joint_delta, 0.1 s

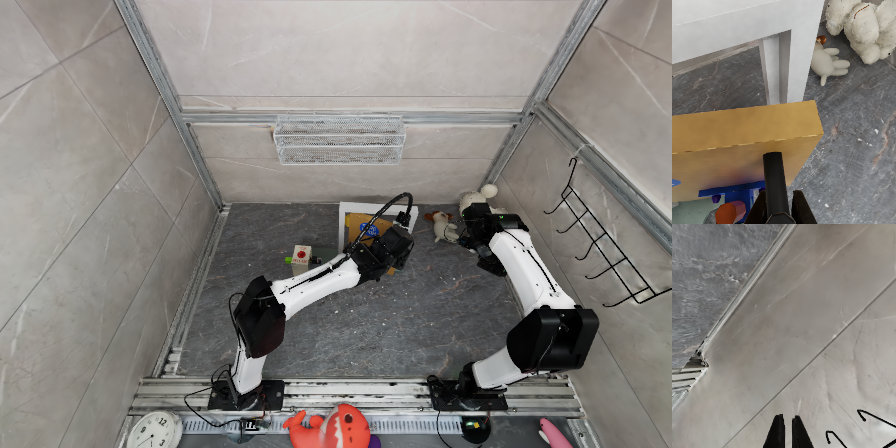R joints 0 89 84 -79 47 -45, 285 -429 244, 6 -74 -67, 65 -48 59, 7. L joints -56 111 98 -26 -20 -15, 354 -120 236, 69 -42 -59, -52 -86 0, 13. Camera -120 63 901, 64 0 -77, 0 -100 0

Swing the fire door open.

R500500500500500500499 L529379352531629605487
